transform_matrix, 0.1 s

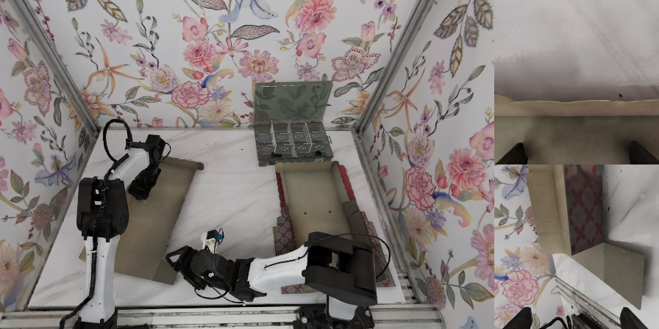R 165 123 105, 42 76 -49, -25 -42 -87, 70. L 486 275 17, 11 37 -92, 95 -30 0, 80. Camera -108 -28 900, 60 -8 -79, -11 -99 2
right matrix: 0.871 -0.249 0.424 0.165 -0.492 -0.417 0.764 0.123 -0.014 -0.874 -0.486 0.105; gripper: 0.070
left matrix: 0.281 0.953 0.114 0.486 0.879 -0.303 0.368 0.275 0.385 -0.003 -0.923 0.017; gripper: 0.080

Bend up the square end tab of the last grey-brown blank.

right matrix: 0.874 -0.279 0.397 0.161 -0.485 -0.486 0.727 0.121 -0.010 -0.828 -0.560 0.065
left matrix: 0.283 0.953 0.105 0.485 0.885 -0.301 0.355 0.275 0.370 -0.007 -0.929 0.009
